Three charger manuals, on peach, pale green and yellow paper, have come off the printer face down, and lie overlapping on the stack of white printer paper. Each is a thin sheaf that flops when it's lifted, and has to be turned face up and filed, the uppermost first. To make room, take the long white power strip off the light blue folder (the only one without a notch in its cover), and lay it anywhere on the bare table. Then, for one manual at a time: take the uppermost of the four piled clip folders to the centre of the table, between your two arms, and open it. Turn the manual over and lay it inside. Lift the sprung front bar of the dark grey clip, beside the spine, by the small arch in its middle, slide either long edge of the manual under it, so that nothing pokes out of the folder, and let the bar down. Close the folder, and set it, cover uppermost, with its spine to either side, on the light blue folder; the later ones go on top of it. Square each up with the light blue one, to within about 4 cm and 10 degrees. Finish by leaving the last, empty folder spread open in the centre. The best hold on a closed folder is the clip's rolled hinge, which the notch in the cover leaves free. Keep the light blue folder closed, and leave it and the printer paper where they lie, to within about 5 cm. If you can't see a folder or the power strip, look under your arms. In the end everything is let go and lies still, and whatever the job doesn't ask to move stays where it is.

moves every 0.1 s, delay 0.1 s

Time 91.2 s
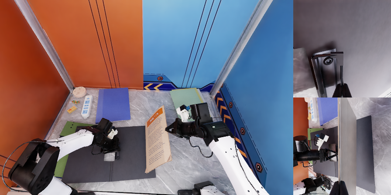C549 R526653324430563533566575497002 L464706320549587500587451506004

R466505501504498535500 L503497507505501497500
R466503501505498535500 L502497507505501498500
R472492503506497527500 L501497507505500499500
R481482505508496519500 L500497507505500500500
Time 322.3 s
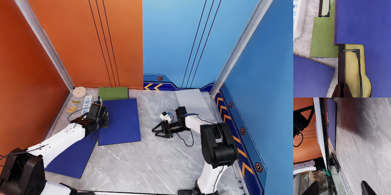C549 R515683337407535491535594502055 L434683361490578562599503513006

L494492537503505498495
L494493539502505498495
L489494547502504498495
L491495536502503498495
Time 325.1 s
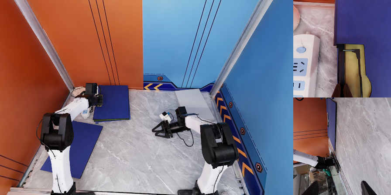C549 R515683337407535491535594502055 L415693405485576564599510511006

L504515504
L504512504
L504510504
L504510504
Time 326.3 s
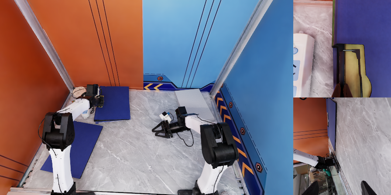C549 R515683337407535491535594502055 L416696406488575564599509509006

L500503500
L500502499
L499503499
L499503499
L499502499
L499502498
L499502498
L499502498
L499502498
L499502498
L499502498
L499502498
L499502498
L500502498499499501516
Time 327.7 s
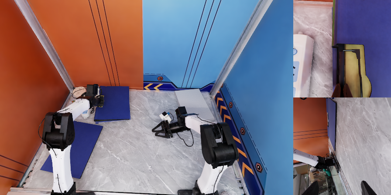C549 R515683337407535491535594502055 L416696406488575565599508509006

L500502498499499501516
L499502498498500501514
L499502497
L500502497498501502500
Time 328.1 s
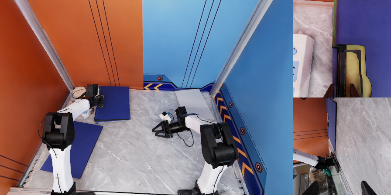C549 R515683337407535491535594502055 L416697406488575565599507510021

L500502497498501502500
L500502497
L501488495
L502474493
L502460491
L503447490
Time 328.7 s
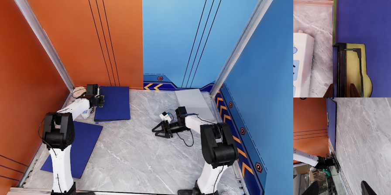C549 R515683337407535491535594502055 L416697405488578562599508509021

L503434492
L503424494505500501500
L492428480505501501500
L480440462503503500500
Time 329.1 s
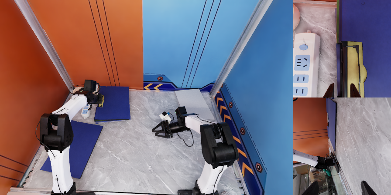C549 R515683337407535491535594502055 L415684403488578561599509509021

L468459442498506499500
L459473433495507498500
L458484432493510498500
L464489432492513497500
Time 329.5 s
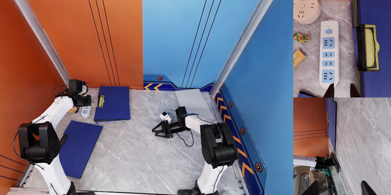C549 R515683337407535491535594502055 L401677383490582556599508507021

L469491433492515497500
L470490432492516497500
L471490431492516497500
L472492431492516497500
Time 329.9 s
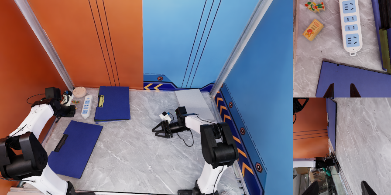C549 R515683337407535491535594502055 L385678363497589546600505497021

L476501435493516497500
L480509439494515497500
L486523448496513497500
L489532458499511498500
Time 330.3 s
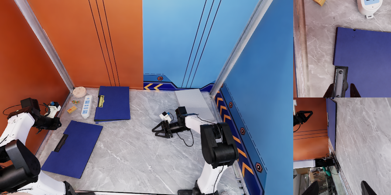C549 R515683337407535491535594502055 L373683343503593536599501489021

L491539467502509499500
L488540476506508502500
L489522491508506503500
L492505504508505504500
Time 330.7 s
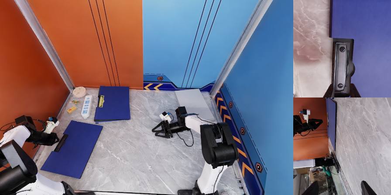C549 R515683337407535491535594502055 L370699329509595531599496485021

L495493513508505504500
L499492511507503502500
L501493508505503501500
L503494506504502500500
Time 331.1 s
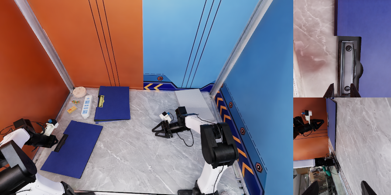C549 R515683337407535491535594502055 L369699331506594535598500483021

L503494505503502500500
L502495503
L501495502
L500496501
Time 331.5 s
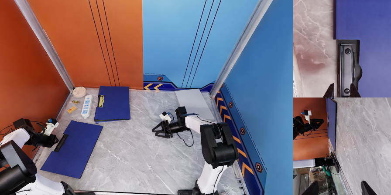C549 R515683337407535491535594502055 L369699332508593536598499481021

L499496500
L499496500
L500498500
hold
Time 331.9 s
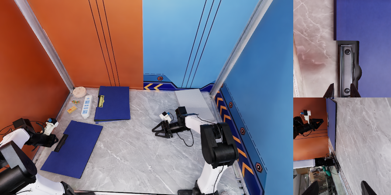C549 R515683337407535491535594502055 L369698332507593537598500481021

hold
hold
L499507501500500502500
L499513502501500503500
L500519502501500505500
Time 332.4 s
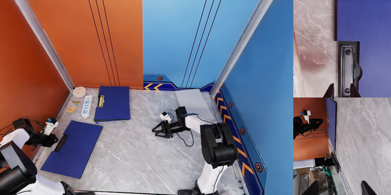C549 R515683337407535491535594502055 L369698332506592538598501481021

L500520502500500505500
L498515503500500505500
L495513503500499505500
L495514502499498504500
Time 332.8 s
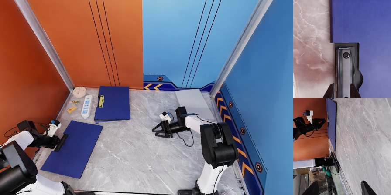C549 R515683337407535491535594502055 L369702333504592540598505480021

L497516499498498502500
L498516499498498501500
L498518498497498500500
L499520497497498500500
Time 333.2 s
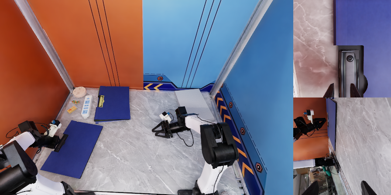C549 R515683337407535491535594502055 L369704334502591541598507480021

L499518497496498500500
L500515496496498500500
L499512497497498500500
L500511497497499500500
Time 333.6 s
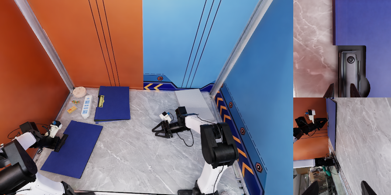C549 R515683337407535491535594502055 L369705334502591541598507480021

L500511496497499499500
L500511496496499499500
L501510496496499499500
L500507497
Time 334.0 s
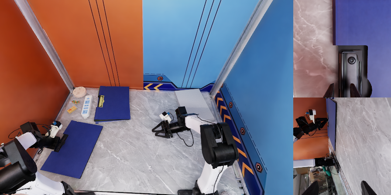C549 R515683337407535491535594502055 L369708333502592539598506480021

L500503498
hold
hold
L500501499500500500492
L500501499500500500492
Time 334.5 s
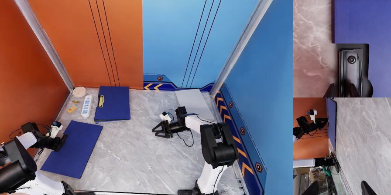C549 R515683337407535491535594502055 L369708333502592539598506481019

L500501499500500500487
L500501499500500500489
L501501499500500500492
L501501499500500500495
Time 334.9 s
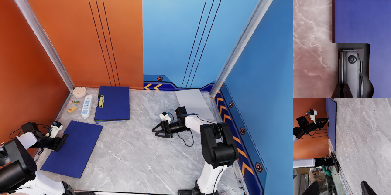C549 R515683337407535491535594502055 L368708333501592539598507481006

L501501499499500500495
L501501499499500499495
L501501499
hold
L501501499
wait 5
R515504501
R529508502
R539511503
R543512501
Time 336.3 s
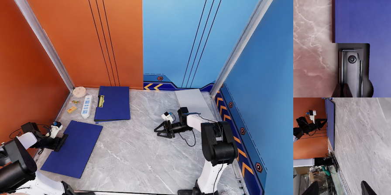C549 R522686339407535493536593501055 L368708333501592539598507481006

R542511496
R541510494
R542510493500497499500
R542510492499497499500
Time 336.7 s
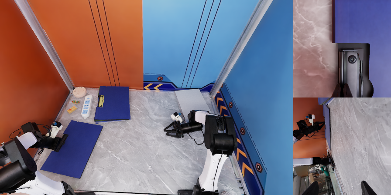C549 R536690341406535495535594502055 L368708333501592539598507481006

R541509491499497499500
R523520490498496500500
R505531488498495500500
R494533489497496500500
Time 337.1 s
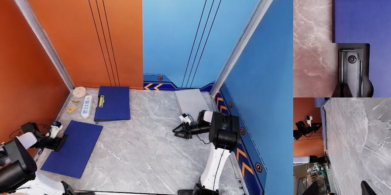C549 R547695341406535497535594502055 L368708333501592539598507481006

R481513489498496499500
R472492491499497499500
R466474493
R464461496
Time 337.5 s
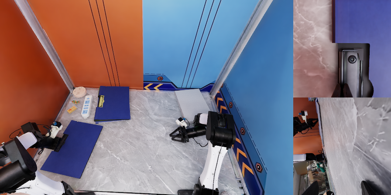C549 R540699337407536491536593502055 L368708333501592539598507481006

R472458500500503501500
R480462501498505502500
R483458500497508502500
R481451498496509502500
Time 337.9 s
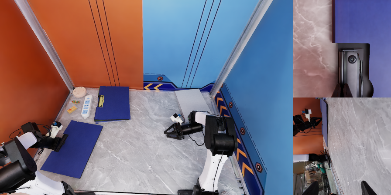C549 R533688338407537493537593503055 L368708333501592539598507481006

R475443497497509502500
R471440500498509503500
R467445499497510503500
R465450499495510503500
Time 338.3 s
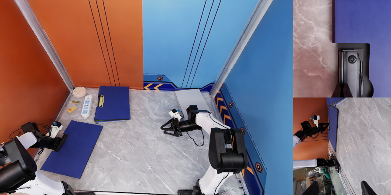C549 R524671337407538501538593502055 L368708333501592539598507481006

R461454500496510503500
R459456503497511502500
R456462504498512501500
R454465506498513500500
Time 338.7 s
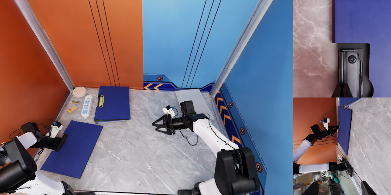C549 R511658334407536504536593497055 L368708333501592539598507481006

R455470507500512500500
R457473509501512501500
R466476511502511501500
R465475511504510502500
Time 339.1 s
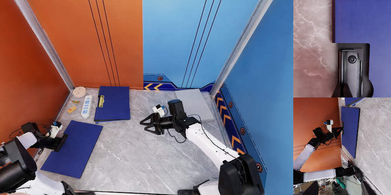C549 R496654332408538506537592490055 L368708333501592539598507481006

R462474511505509502500
R464476511506507503500
R461481511505507503500
R463486511505507502500
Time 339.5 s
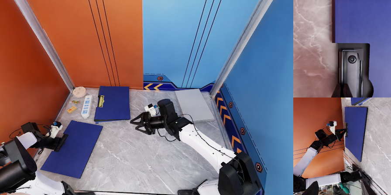C549 R486651331408538509537592490055 L368708333502592539598507481006

R463487510505506502500
R474485510506505503500
R479485512506506504500
R481486511506505504500
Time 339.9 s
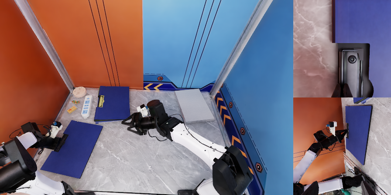C549 R477652331409540510539591489055 L368708333502592539598506481006

R478486509506504504500
R479486508505504504500
R482485509506504504500
R485485509506504505500
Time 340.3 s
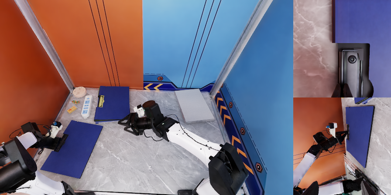C549 R472653331409540511539591488055 L369708333502592539598506481006

R485485509506503505500
R485485508505503505500
R484485508505503504500
R487484508505503504500
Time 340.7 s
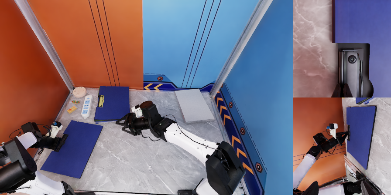C549 R470653331409540511539591488055 L369708333502592539598506481006

R490484508506503505500
R493485508505503504500
R494486507505503504500
R494486507505503504500
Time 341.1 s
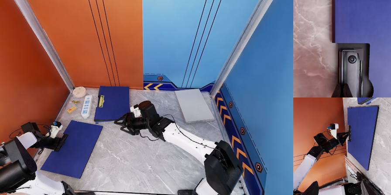C549 R469652332409540512539592489055 L369708333502592539598506481006

R494486507505503504500
R495487506504502504500
R496489504503501503500
R498494503
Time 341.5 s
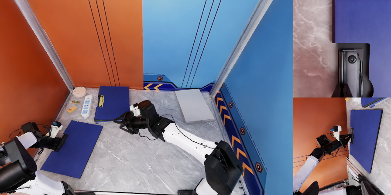C549 R467650333408537515536593491055 L369708333502592539598506481006

R499498501
hold
R500502499
R500502499
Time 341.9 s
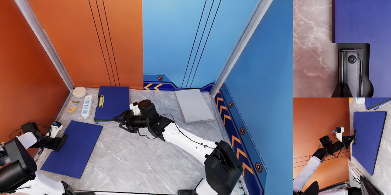C549 R467649334408536516535593492055 L369708333502592539598506481006

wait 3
R520512501500498500500 L500495496
R540523503500496500500 L500489493
R558534503500494500500 L500475493
R568532504501494500500 L501461494
R565522499504491503500 L500447496501500498495
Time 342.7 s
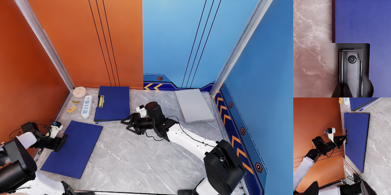C549 R481661337409540514538591487055 L370707331503593535598504480006

R561518493506488504500 L498437501503500497495
R561522490505487504500 L499434505504500497495
R562527489503487503500 L505435505504500496495
R562529487502487503500 L514439503504501495495
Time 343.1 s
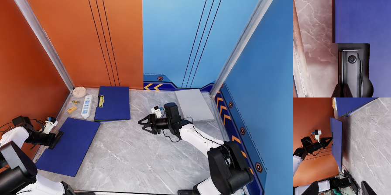C549 R502668340408538511537593493055 L367692333504594534598503481006

R561534486500487502500 L520441503504500495495
R561538485498487502500 L535450503505498495495
R560533486499487503500 L550458505506496496495
R559528485500487505500 L566469504506494496495
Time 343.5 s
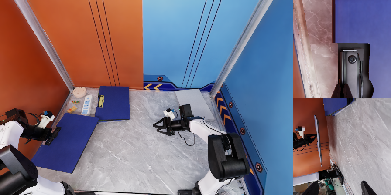C549 R523681343409540505540591496055 L374680333506594534598501481006

R558525481499487506500 L573479502505491497495
R557523479498488507500 L574487501504488497495
R557521479497489507500 L570489503505486498495
R537509477497491505500 L568489506506484499495
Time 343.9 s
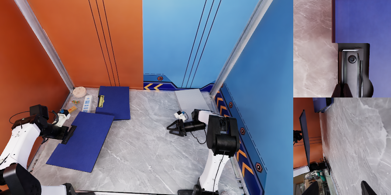C549 R543693345408539499539592502055 L400679332508595532598498483006

R516497476497492505500 L568488509508482499495
R501487477496494504500 L569489511509482499495
R496487482495496504500 L568491511510481498495
R496489486493498504500 L564493511510482498495
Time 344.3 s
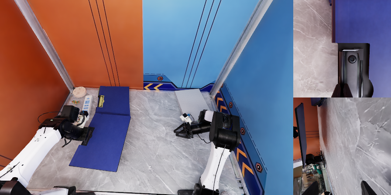C549 R549695342408539496538592507055 L425680330503595531599500488006

R496490487493499504500 L563495511510482497495
R497491489493500503500 L561499511510483497495
R497493491493500502500 L562499512510484496495
R498494493494501502500 L561497515512486495495
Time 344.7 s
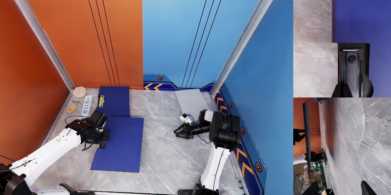C549 R548694340407537493537593505055 L446686326498596530600504495006

R498496495496501501500 L563495517513488494495
R499497497 L565497516513490494495
R499498499 L569500513512491493495
R500498501 L569503512512492493495
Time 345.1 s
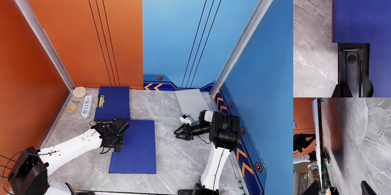C549 R548693338407536492536593502055 L465692325494595531600506499006

R500498502 L567505511511492493495
R500498502 L555507512511493492495
R500498502 L545509514510493492495
R500498502 L529512515509494492495
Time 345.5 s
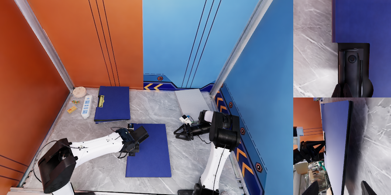C549 R548693338407536492536593501055 L482701322493594533600507500006

R500498502 L521513517509495492495
R500499502 L516507517509496493495
L511503514507497496495
L507501511505498499495
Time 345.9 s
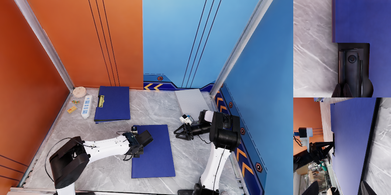C549 R548692338407536493536593501055 L485707324495593536600504504006

L505502509503498501495
L504499507
L502498505
L500498503
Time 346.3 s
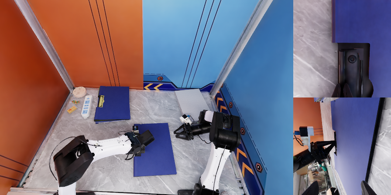C549 R548692339407536493536593501055 L487708326494593537600504505006

L500498503
L500498503
L500498503
L499498503
L499498503
L499499502
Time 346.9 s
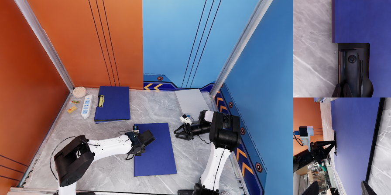C549 R548692339407536493536593502055 L487708326494593537600504506006

L499499502
L499499502
L499499502
L499498502
L499499502
L499499502
L499499501
L499499501
L499499501
L499499501
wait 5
R497510500
R494518500
R494519500
R494522498
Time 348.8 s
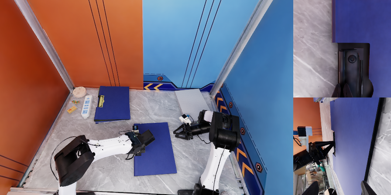C549 R546694339407537493536593505055 L487708326494592538600504506006

R495524498496500501500
R495525497495500501500
R495524496495500501500
R496520496496501501500
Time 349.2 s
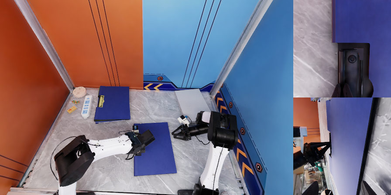C549 R545698340407537493537593506055 L487708326493592538600505506006

R495516496496501501500
R493514496495501501500
R490512495495501501500
R490511495495501501500
